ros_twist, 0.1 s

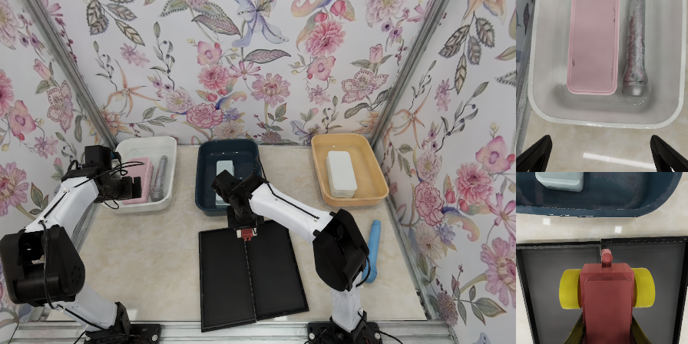R 292 -28 128, 24 2 -97, 13 -99 1, 28. L 395 369 151, 47 8 -88, 16 -99 0, 92. Camera -138 -58 888, 64 -1 -77, -1 -100 1

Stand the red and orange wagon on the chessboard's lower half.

right_twist: {linear: {x: -0.090, y: 0.097, z: -0.041}, angular: {x: -0.01, y: 0.04, z: -0.01}}
right_gripper: {position: 0.000}
left_twist: {linear: {x: 0.000, y: 0.000, z: 0.000}, angular: {x: 0.00, y: 0.00, z: 0.00}}
left_gripper: {position: 0.094}
